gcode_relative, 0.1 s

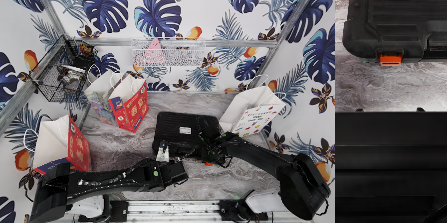R 214 -185 51, 9 -2 -100, -10 -99 1, 54. L 177 48 126, 64 -7 -77, -10 -99 1, 49. Camera -73 44 808, 63 -2 -78, -1 -100 2

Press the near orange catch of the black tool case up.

T1 G91 G1 X-2.8 Y-0.4 Z0.5 A-0.5 B-2.1 C-1.5 S54.1
T2 G91 G1 X0.0 Y0.0 Z0.0 A0.0 B0.0 C0.0 S50.0
